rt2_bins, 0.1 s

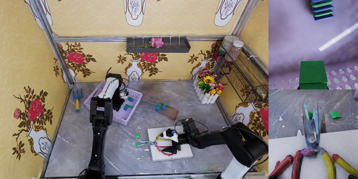R 222 -40 41, -1 87 -50, 100 1 -1, 84. L 422 261 81, -18 3 -98, -57 -81 8, 22. Camera -147 113 910, 67 3 -74, 4 -100 0

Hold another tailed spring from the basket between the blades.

0 128 128 128 128 128 128 20 125 127 136 127 123 130 206
